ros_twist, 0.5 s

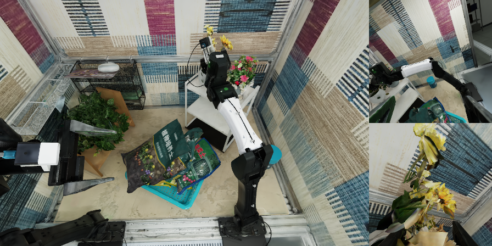R 568 -213 512, 97 -22 7, -23 -85 48, 60. L 65 95 582, 4 -100 -5, -90 -2 -43, 91. Camera -105 -58 893, 62 -1 -78, -3 -100 -1

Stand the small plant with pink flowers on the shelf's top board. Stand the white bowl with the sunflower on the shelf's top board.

right_twist: {linear: {x: 0.000, y: 0.001, z: 0.000}, angular: {x: 0.00, y: 0.00, z: -0.01}}
right_gripper: {position: 0.020}
left_twist: {linear: {x: 0.000, y: 0.000, z: 0.000}, angular: {x: 0.00, y: 0.00, z: 0.00}}
left_gripper: {position: 0.092}
